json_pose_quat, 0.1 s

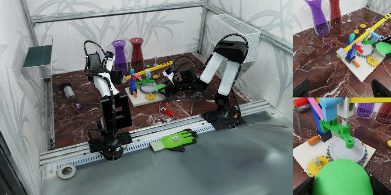R 260 -66 74, 69 61 -39, 66 -75 1, 83. L 248 219 219, 70 -54 -46, -61 -79 0, 93. Camera -805 397 861, 76 -26 -60, -32 -95 0
{"right": {"position": [0.260, -0.066, 0.074], "rotation": [0.194, -0.779, -0.298, -0.516], "gripper": 0.083}, "left": {"position": [0.248, 0.219, 0.219], "rotation": [0.167, 0.809, -0.277, 0.490], "gripper": 0.093}}

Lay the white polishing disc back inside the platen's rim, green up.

{"right": {"position": [0.271, -0.068, 0.072], "rotation": [0.188, -0.780, -0.283, -0.526], "gripper": 0.042}, "left": {"rotation": [0.168, 0.809, -0.277, 0.490], "gripper": 0.094}}
